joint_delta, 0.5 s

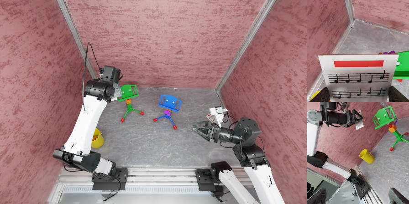R joints 10 32 46 -23 -62 38, 145 -130 362, 32 94 -9, 64 -29 -72, 85. L joints -13 84 106 -74 -29 -25, 344 312 370, 63 36 -68, 42 -90 -9, 77. Camera -120 75 863, 63 -2 -78, 0 -100 3

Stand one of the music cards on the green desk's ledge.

R500500500500500500501 L403476363759373460494
